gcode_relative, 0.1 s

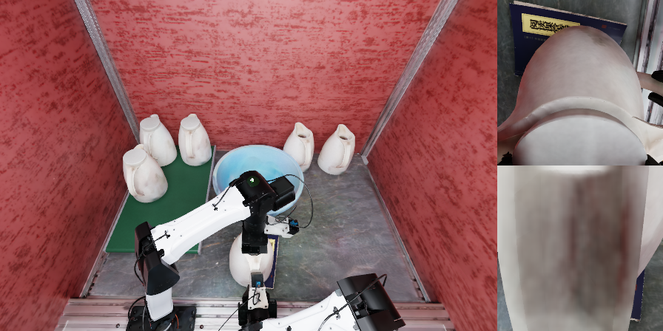R 60 24 112, 83 4 -56, 5 -100 1, 23. L 163 26 227, 1 -3 -100, -100 2 -1, 76. Camera -125 66 867, 67 -3 -74, -2 -100 3

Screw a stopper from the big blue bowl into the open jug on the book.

T1 G91 G1 X-0.9 Y0.2 Z0.3 A0.0 B0.0 C0.2 S0.0
T2 G91 G1 X0.0 Y0.0 Z0.0 A0.0 B0.0 C-5.4 S36.0
